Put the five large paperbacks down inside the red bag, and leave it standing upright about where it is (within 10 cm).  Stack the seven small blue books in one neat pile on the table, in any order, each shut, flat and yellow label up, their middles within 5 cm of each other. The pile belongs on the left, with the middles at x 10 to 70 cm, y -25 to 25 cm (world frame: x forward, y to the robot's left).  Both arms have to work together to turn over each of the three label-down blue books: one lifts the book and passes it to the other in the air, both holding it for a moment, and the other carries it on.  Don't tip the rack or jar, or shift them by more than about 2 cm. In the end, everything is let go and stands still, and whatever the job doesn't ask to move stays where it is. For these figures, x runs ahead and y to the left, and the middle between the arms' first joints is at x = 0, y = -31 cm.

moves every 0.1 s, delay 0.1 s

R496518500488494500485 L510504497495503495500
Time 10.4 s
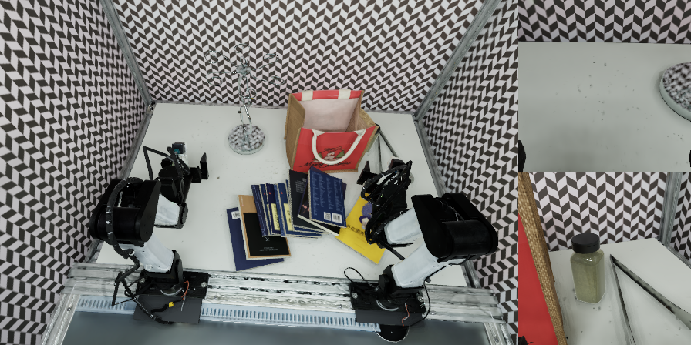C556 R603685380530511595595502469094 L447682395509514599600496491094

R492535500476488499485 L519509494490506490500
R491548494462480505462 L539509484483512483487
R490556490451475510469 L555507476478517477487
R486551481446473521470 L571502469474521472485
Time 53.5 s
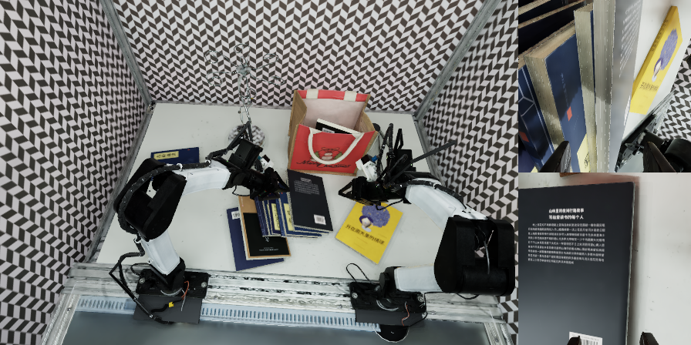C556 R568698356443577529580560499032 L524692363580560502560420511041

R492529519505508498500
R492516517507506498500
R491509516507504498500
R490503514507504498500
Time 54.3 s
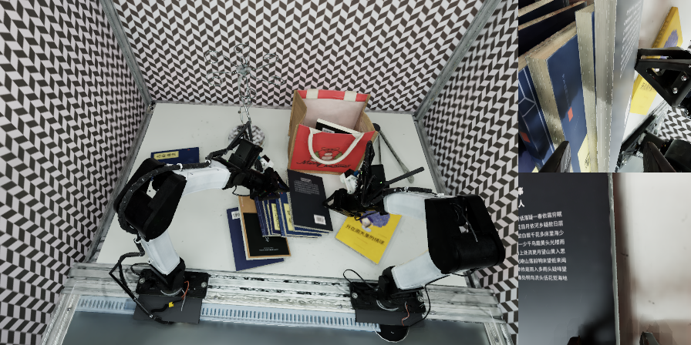C556 R559711356444578529580560495032 L524692363580560502560421511041

R500497509506500497500
R501497508505500497500
R501497508505500497500
R501497508505500497500
R501497508505500497500
R502497508505500498500
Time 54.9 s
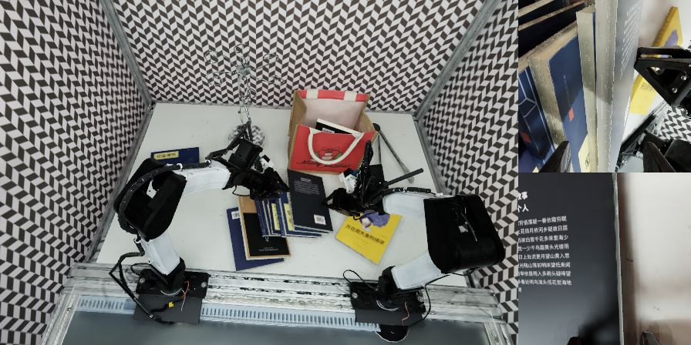C556 R559711356444578530581559496032 L524692363580560502560421511041

R502497507504501498500
R502497506504501499500
R501497504
R501498502
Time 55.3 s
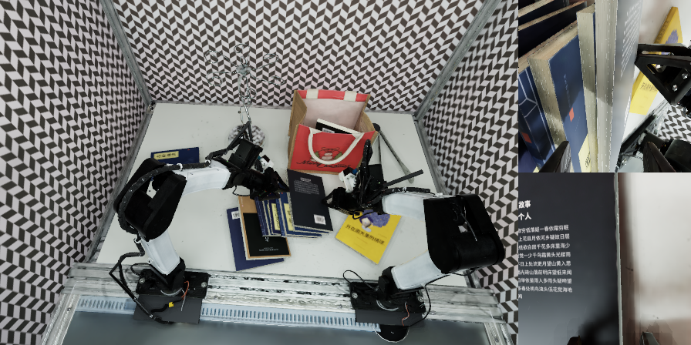C556 R559711358446578533582558498032 L524692363580560502560421511041

R501498501
R500498501
R500498501
R500498500
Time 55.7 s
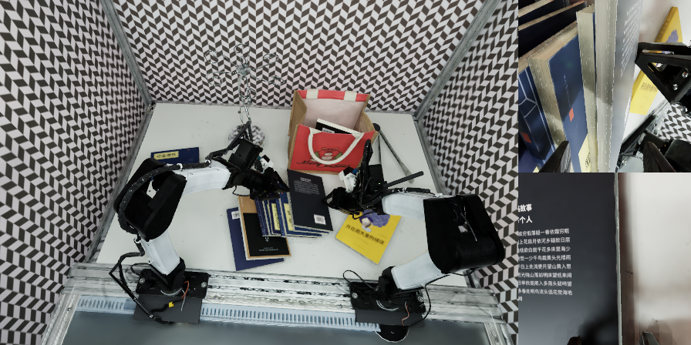C556 R559711358446577533582558498032 L524692363580560502560421511041

R500498500
hold
hold
hold
hold
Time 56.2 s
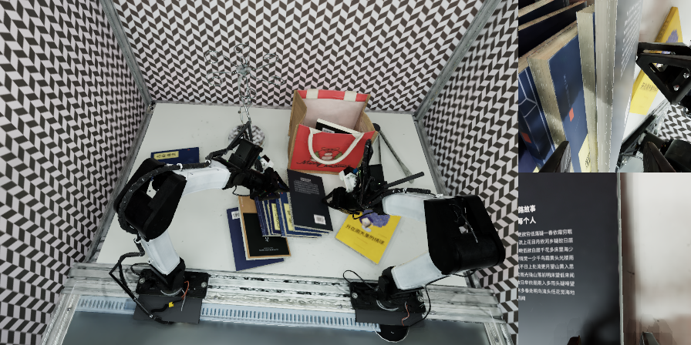C556 R559710358446577534581558498032 L524692363580560502560421511041

R500500501 L500500500
R499500501 L501500500500501499500
R496498504 L500501500
R493496506501501500500 L500502500
R487489509503502500500
R482482513505502501500 L499502499
R479480511504502501500 L499502499
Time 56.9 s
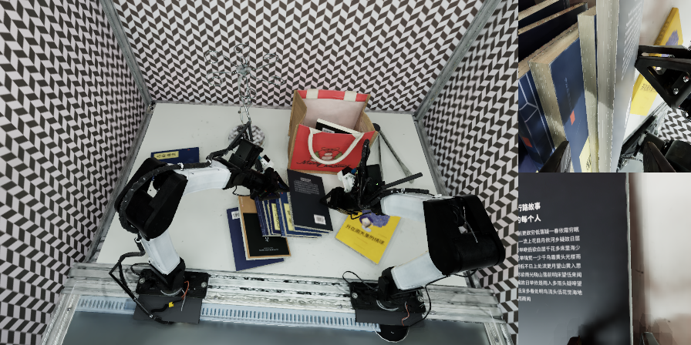C556 R557710358446577534582558497032 L524692364580560502560420510041

R476481508502502501500 L499502499
R471480506 L499502498
R468479505 L499501498
R468480505500500502500 L499501497
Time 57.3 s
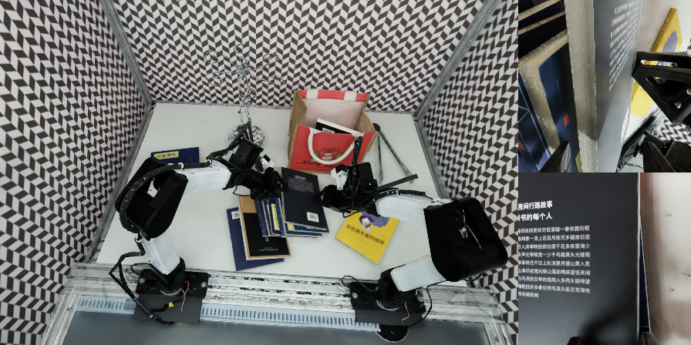C556 R550706358447578535582557497032 L524692364580560503559420510041

R469481505 L499501498
R473483505501499502500 L501497500501500497488
R476486505501498502500 L502492503502500494488
R483486506502498503500 L503491503502500490472
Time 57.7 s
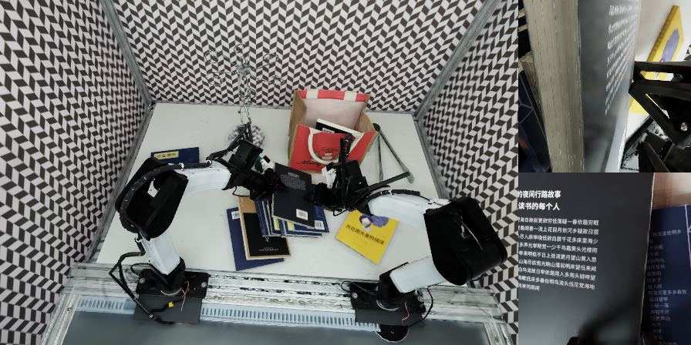C556 R543704358448578534583556497032 L524693363580560502559420510029

R486486506503497503500 L505489505502500487477
R491492501501496503500 L505488504502499486484
R493498494500494502500 L499497501500498491491
R500494489499492502500 L499491501500498491491
